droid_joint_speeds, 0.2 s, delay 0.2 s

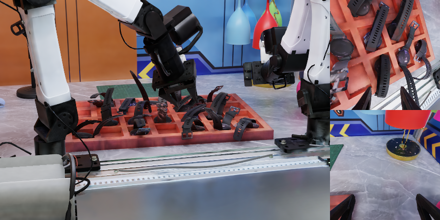R joints 4 89 19 46 11 3, 374 -317 82, 91 -15 -40, -14 -99 4, 96. L joints -72 82 51 -27 -7 -50, 129 -19 101, 29 -44 -85, -39 -87 32, 46. Camera -1071 299 471, 93 -21 -30, -22 -98 0

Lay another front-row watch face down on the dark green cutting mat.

[0.00, 0.00, 0.00, 0.00, 0.00, 0.00, 0.00, 0.00, -0.01, -0.01, 0.02, 0.01, 0.00, 0.53]
